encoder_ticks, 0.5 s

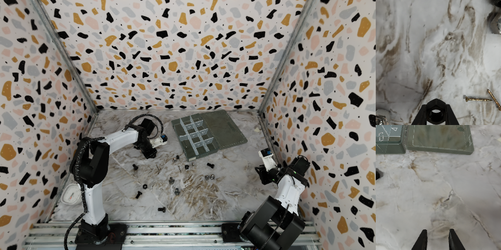R joints -45 66 38 -38 -40 -56, 246 -397 123, 68 24 -69, 33 -94 0, 25. L joints -22 115 81 -47 8 33, 367 130 42, 9 -19 -98, -82 -57 4, 20. Camera -131 -47 883, 65 -2 -76, -1 -100 1
1535,2797,2482,1614,1589,1413,25,1799,3359,2972,1510,2142,2420,20

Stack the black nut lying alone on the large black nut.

1535,2797,2482,1614,1589,1413,25,1758,3137,2724,1582,2128,2377,0
